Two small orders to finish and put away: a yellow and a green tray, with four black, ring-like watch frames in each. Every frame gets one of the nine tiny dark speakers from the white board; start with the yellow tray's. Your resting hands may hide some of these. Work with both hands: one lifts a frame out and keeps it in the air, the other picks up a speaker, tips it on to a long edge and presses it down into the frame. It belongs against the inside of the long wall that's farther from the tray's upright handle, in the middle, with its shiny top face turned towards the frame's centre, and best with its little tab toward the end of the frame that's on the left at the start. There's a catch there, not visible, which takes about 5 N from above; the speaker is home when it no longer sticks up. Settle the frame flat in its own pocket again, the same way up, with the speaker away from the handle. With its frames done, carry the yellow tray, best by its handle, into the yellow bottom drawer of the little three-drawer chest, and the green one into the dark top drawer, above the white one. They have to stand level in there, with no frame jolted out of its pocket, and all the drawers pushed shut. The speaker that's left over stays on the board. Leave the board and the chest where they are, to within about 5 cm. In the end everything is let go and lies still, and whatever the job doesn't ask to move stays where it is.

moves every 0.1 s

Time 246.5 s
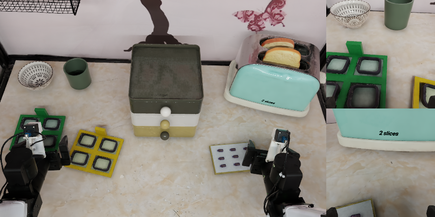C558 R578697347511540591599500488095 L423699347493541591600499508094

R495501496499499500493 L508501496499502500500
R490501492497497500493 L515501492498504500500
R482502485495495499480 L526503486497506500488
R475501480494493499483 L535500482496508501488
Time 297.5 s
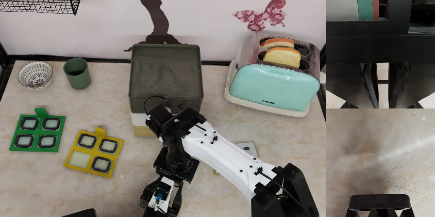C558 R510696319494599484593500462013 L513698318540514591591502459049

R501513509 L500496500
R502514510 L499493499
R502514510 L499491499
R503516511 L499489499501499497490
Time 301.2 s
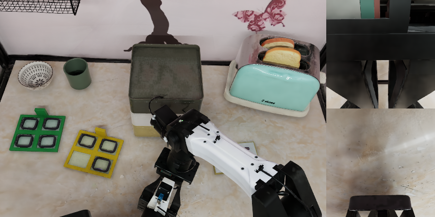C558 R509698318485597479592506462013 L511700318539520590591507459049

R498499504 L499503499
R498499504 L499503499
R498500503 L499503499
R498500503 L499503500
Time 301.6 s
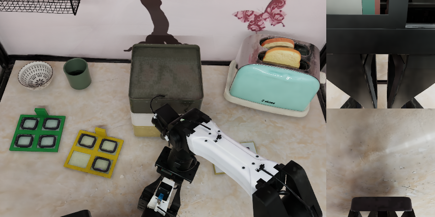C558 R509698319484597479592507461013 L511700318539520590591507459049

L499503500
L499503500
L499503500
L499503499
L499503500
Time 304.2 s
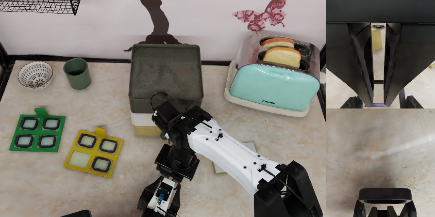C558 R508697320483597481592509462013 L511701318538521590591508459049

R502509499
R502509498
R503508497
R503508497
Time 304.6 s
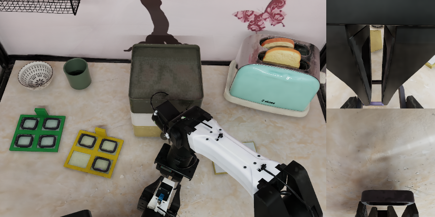C558 R508697321482597481592509462013 L511701318538521590591508459049

R503508497
R503508497
R503507497
R502506498
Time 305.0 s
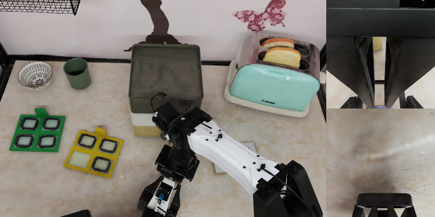C558 R508698320483597481592508462013 L511701318538521590591508459049

R501504499
R501503500
R501502500
R501502500
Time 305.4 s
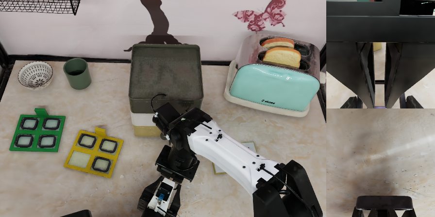C558 R509698320483597481592509462013 L511701318539521590591508459049

R501502499
R501501499
R501501498
R501501498
R501501498
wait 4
R500497497
R500493496
R499490495
R499486494
R500487496
R500488498
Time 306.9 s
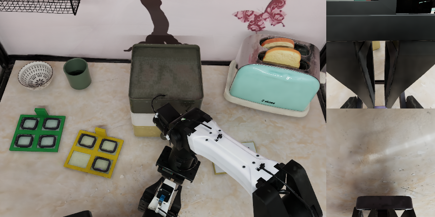C558 R509699319484597479592507462013 L512702317539521589590508458049

R500491500
R500493501
R500495501
R500497501
R499500501
R499502501
hold
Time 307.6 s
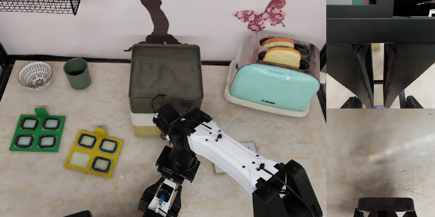C558 R509699320484597480592508462013 L512702317539521589590508458049

hold
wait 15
R501496498
R500493497
R500490496
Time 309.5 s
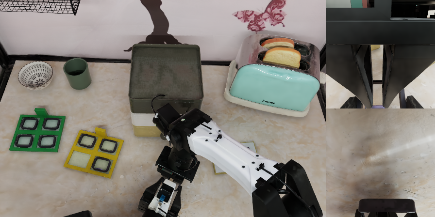C558 R509699320483597480592508462013 L512702317539521589590508458049

R500486495
R501485496
R500485497
R500488497
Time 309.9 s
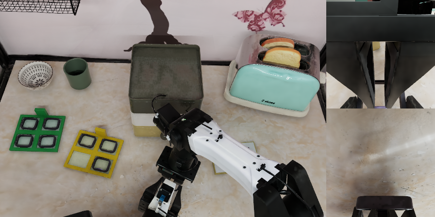C558 R509698319484597480592507462013 L512701317540521589591508458049

R501491498
R501494500
R498496505503501502490 L501503498
R497498506503501503490 L501504497498502503490
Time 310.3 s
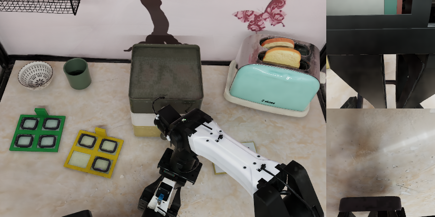C558 R511699317486596477592505462013 L511701318538520590591507460049

R496499506503501503490 L501504497498502502490
R496500506503500503490 L501503497
R495500507504500503490 L501501498
R495499507504500503490
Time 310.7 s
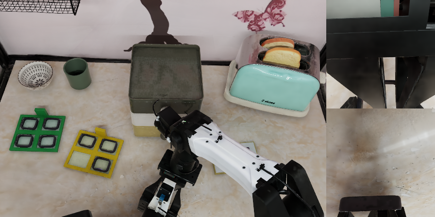C558 R511700317485596477592505462013 L511702317539522590591509459049

R495498507504500502490
R495497508504500502490 L500497499
R495496508504500502490 L500497499
R495496508504500502490 L500497499
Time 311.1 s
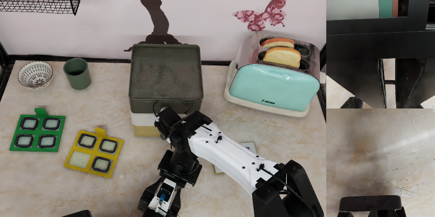C558 R511700317485596477592505462013 L511702317539522589590509458049

R495496508504500502490 L500497499
R495496508504500502490 L500497499
R496496508504500502490 L500497499
R496496508504500502490 L500497500
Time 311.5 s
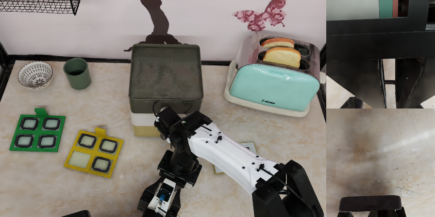C558 R510700317485596477592505462013 L511702317539522589590509458049

R496496508504500502490 L500498500
R496497508504500502490 L501498500
R496497508504500502490 L501498500
R498497506503500501490 L501498500
R498497506503500501490
R498498505
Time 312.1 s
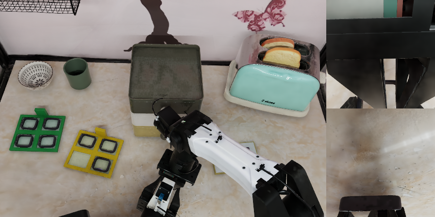C558 R510700317485596478592506462013 L511702318538522590591508459049

R499499504
R499499504
R499500503
R499500503
R499500503
R499500503
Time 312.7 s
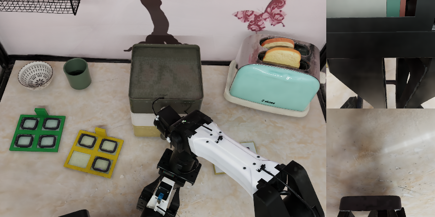C558 R510699318485597479592506462013 L511701318538521590591508460049

R499500503 L501501499
R499500499
R499500492496500501490 L502502499
R500500492495500501490 L502502499
R500496490495500501490 L502502499
R500493489496500501490 L501502499
R499489490496500501490 L501502499
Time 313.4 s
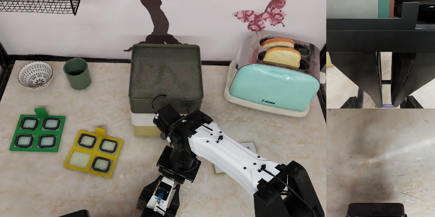C558 R510699320485597483592508462013 L510701318538521590591508460049

R499486489497500501490
R498483488497500501490 L500502500
R497482488497501502490 L500504500
R497485491497501502490 L499505500
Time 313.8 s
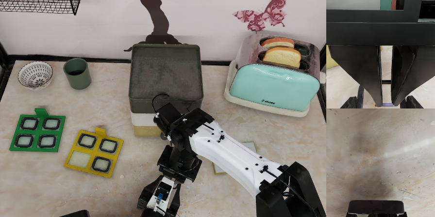C558 R510697320485598484592508462013 L511700318539520590591507459049

R496489492496501502490 L499505500499500503490
R498495493496501500490 L498505501499499503490
R499499493495501500490 L498505501499499503490
R500503493494501499490 L499504501
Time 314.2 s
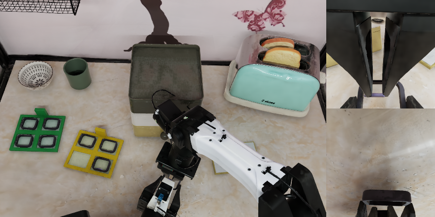C558 R509695321483597485592511462013 L511701318539521590591508459049

R500505494494500499490 L499502501
R499507494494500498490
R499511493493500498490
R501515492493500497490
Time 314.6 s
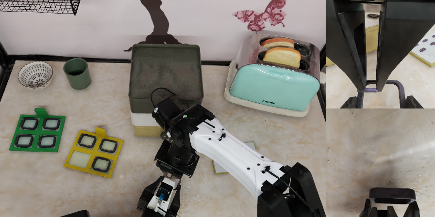C558 R508695323482597486592512463013 L511701318538522590591508459049

R501516491493500497490
R501513491494500498490
R501512491494500498490
R502511490494500498490
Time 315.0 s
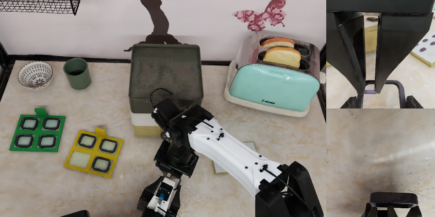C558 R507696323482597486592512463013 L511701318538522590591508459049

R503511489493500498490
R503511489493500498490
R503511489493500497490
R504511489493500497490
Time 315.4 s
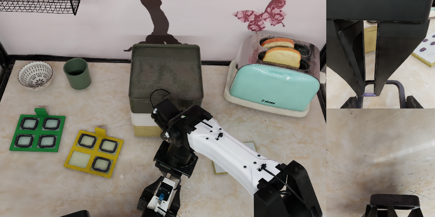C558 R507697323482597484592511462013 L511702318538522590591509459049

R504508490494500497490
R504505493496500498490
R503503495 L501498500
R502501498 L501498500
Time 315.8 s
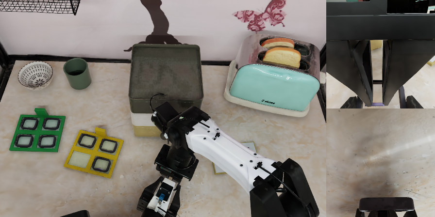C558 R508699321484597480592507462013 L511702317538522590591509459049

L501498500
L500499501
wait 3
R499495499
R499492498
R499488497
R500485497
R500485497
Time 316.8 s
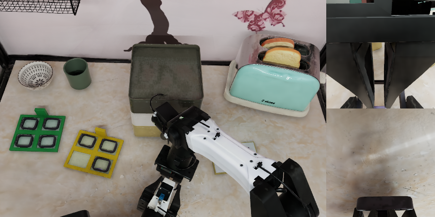C558 R508698320484596479592507462013 L511701318538522590591508459049

R500485497
R500488498
R501491498
R501493498
R501495498
R501497499
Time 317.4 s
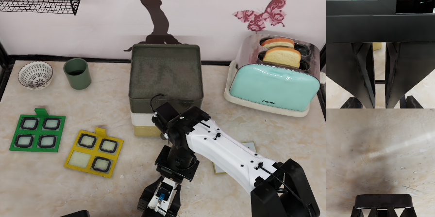C558 R509699319484596477592506462013 L511701318539521590591508459049

R501500500
R499497502504501501490
R499497503504501501490 L499502499
R500496503504501500490
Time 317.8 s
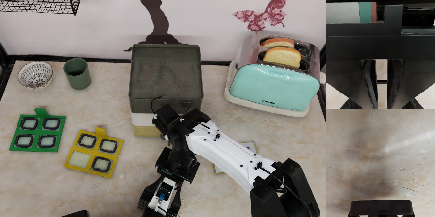C558 R509700319484596477592506461013 L511701318539521590591508459049

R500494503504500500490
R500494502503500500490
R500494502503500500490
R499494502503500501490
R499494502503500501490 L499502500
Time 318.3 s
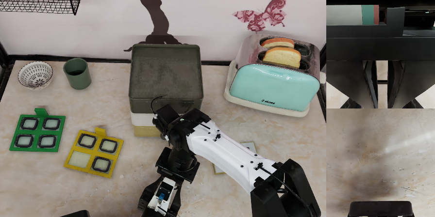C558 R509699319484596478592507461013 L511701318539521590591507459049

R499495502 L499502500
R499497502 L498503500
R499499502 L498504500
L499504499
L499504499
L499504499
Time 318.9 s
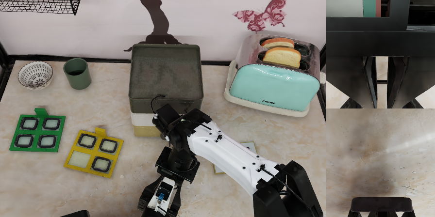C558 R509698319484596479592508462013 L511700318538520590591507459049

L499504499
L499502500
L500501500
hold
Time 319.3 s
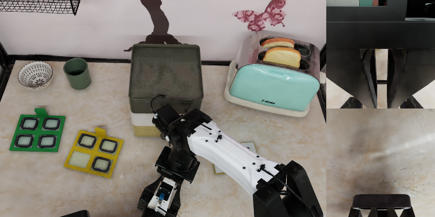C558 R509698319484597480592508462013 L511701318538522590591508459049

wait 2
R500501501
hold
R500502501
R499503501
R499504501
R500505502
R500506502
R500507502
R500508501
R501510502
R501513503
R501515504 L500498499
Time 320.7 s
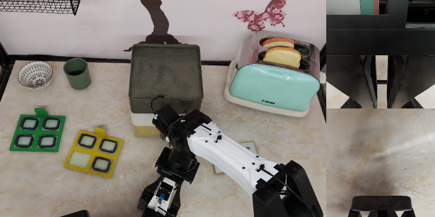C558 R508699319483596479592508462013 L511701318538522590591508459049

R502516506 L500496499
R502516506 L500496499
R503517507 L500494499
R503519507 L500493499501500499490
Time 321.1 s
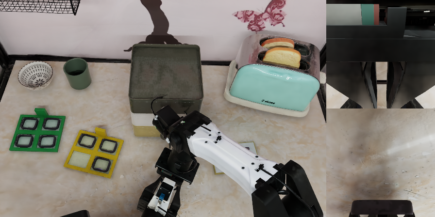C558 R508700319482596480592509462013 L511702318538522590591509459049

R503520508 L500491499
R503522508 L500488498
R504525509 L500487498502500497490
R504526510 L500485498502500497490
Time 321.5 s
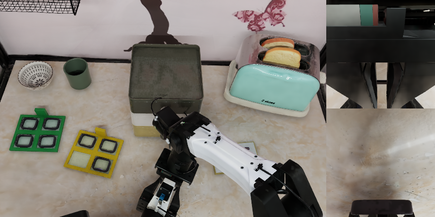C558 R508701319481596479592510462013 L510703317537524590591510459049

R505527512 L501482498502500496490
R506528513500501496490 L502480498503500495490
R507528513501501496490 L502480498503500495490
R508529514501500496490 L503478498503500494490
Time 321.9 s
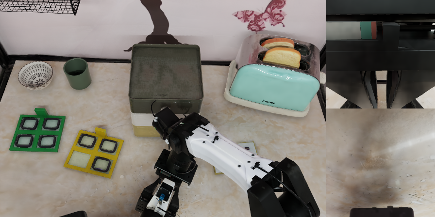C558 R507703319480595478592510462013 L510703317537525590591512459049

R509530515502500496490 L503475498503500493490
R510531516502500495490 L504473498504500492490
R511532518502501495490 L504471499504500491490
R512535519503501494490 L505468499505500490490
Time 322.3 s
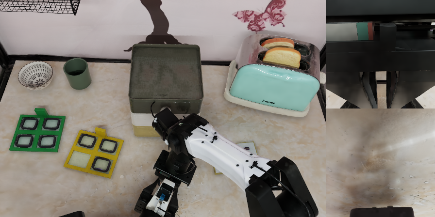C558 R506704318479595476592511462013 L509704317536528589590514459049

R513535520503501494490 L506466499505500489490
R514533520504501493490 L507465499506501488490
R515532521505501493490 L508464500506500487490
R516531521505501492490 L508463500506500487490
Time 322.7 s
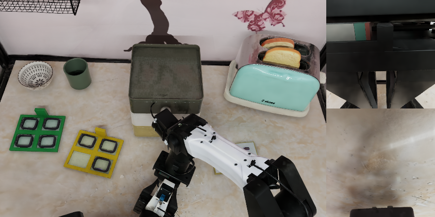C558 R506705318478594475592511462013 L508705317536529589590515459049

R516531521505501492490 L508462500506500487490
R516531521505501492490 L509462500507500487490
R516531521505501492490 L509462500507500486490
R516531522505501492490 L509462500507500486490
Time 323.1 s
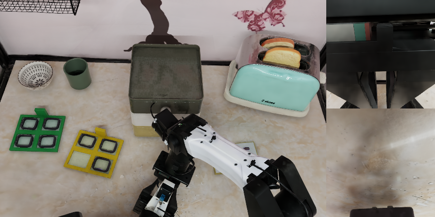C558 R505705318477594474592512461013 L508705316535529589590516459049

R500500500500500500490 L500500500500500500490
R500500500 L500500500
R501502502
R502504502
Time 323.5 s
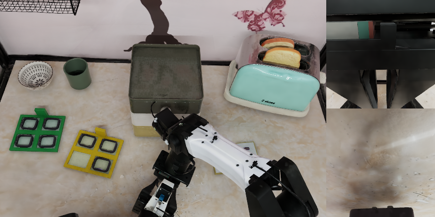C558 R505703318476594475591513461013 L508704316535529589590515459049

R502506502 L501503500
R502506502 L501503500
R502506502 L501503500
R502507502500500499514 L501503500
R501507502500500499506 L501503500
R502505502500500499507 L501503500
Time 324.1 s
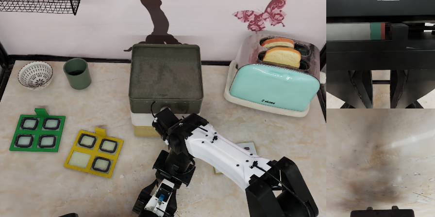C558 R505703318476594475591513461021 L508703316535529589590515459049

R502504501 L501504500
R503498502 L500506500
R504493502 L500508500
R506484504 L500511499
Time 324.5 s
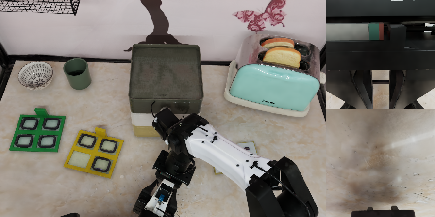C558 R506703318477594475591512461021 L508703316536527589590514459049

R507475507 L499513499
R510466509 L498517498499500503490
R512461510 L496522497497500505490
R521466508506497499500 L487523500496500507490
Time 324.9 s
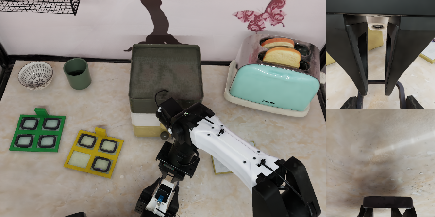C558 R508696322477595478591512460021 L510702316538523590591510459049

R528474505512495497500 L479521503494499508490
R536481502517493495500 L465520507492497508490
R538485504521492494500 L454519510490496509490
R537489510523492495500 L447514512489496508490
